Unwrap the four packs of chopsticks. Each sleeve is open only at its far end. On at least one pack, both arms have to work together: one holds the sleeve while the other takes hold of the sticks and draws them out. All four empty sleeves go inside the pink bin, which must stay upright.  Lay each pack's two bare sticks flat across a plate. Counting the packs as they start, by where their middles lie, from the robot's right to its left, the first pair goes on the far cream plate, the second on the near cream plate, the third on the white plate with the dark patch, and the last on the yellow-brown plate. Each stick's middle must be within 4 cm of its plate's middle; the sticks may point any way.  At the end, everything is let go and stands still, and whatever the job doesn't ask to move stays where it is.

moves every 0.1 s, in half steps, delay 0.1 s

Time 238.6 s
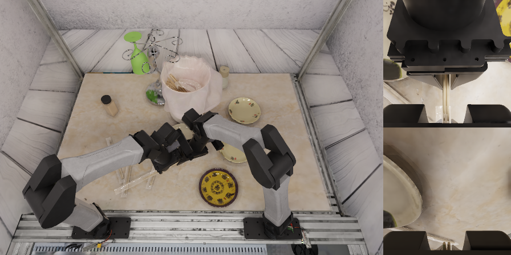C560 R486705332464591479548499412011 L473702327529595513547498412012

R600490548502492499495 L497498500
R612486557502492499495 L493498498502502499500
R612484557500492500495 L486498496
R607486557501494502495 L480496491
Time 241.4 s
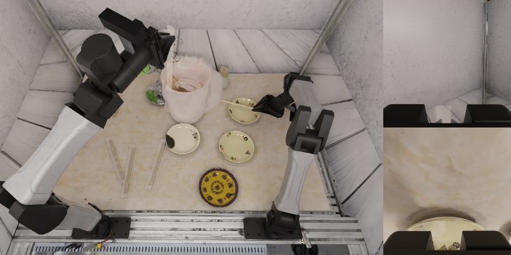C560 R570706399461591512467499406006 L487590376558482579581504441012

R514508502 L541476583512494480500
R514508499 L542490584508494484500
R514508499 L542526584503494490500
R513506497 L545556585495496494500
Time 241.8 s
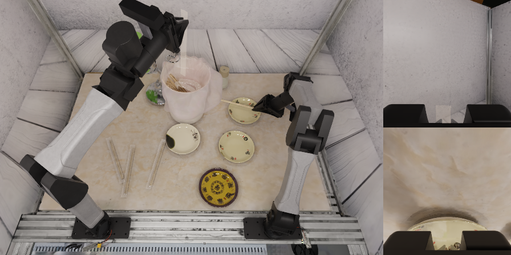C560 R570707399461591513467499406006 L495589389557475579582503442012

R510502500 L540588576489496499500
R506498501 L534602568486496501500
L525616554484496502500
L518628545484494502500
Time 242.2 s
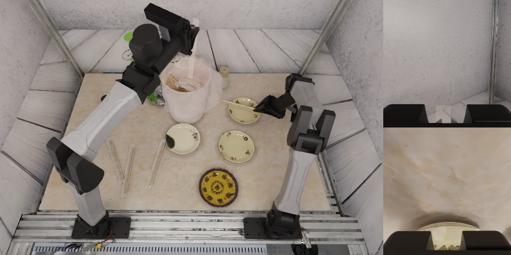C560 R572707399461591514466499406006 L502604400557483580582503442012

L516644539483494504500
L514658537481494505500
L512658534481494505500
L508648527481496505500
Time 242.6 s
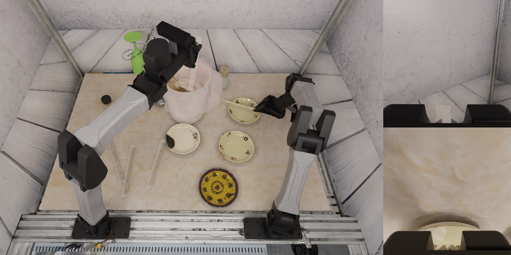C560 R572707399461591514466499406006 L505624404558494581582502442012

L503618520487494503500
L501592514490494500500
L499554511495494497500
L497532510499494496500
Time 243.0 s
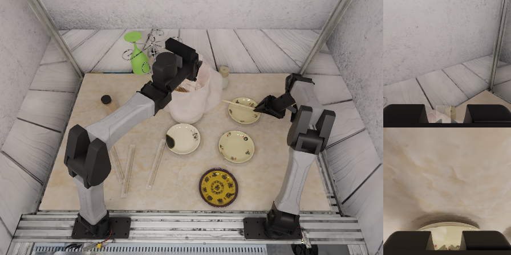C560 R572707399461591514466499406006 L506641406558504582582502442012

L497522510499494496500
L496522508499494496500
L496526508498494497500
L496526508498494497500
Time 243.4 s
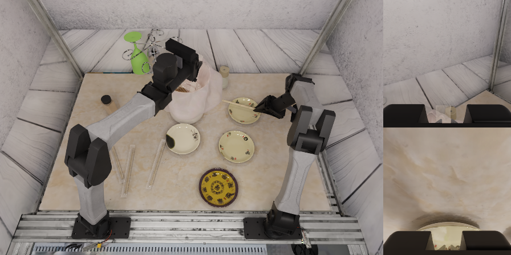C560 R572707399461591514466499406006 L506641406558503582582502442012

L498526507498496497500
L499522506
L500512503
hold
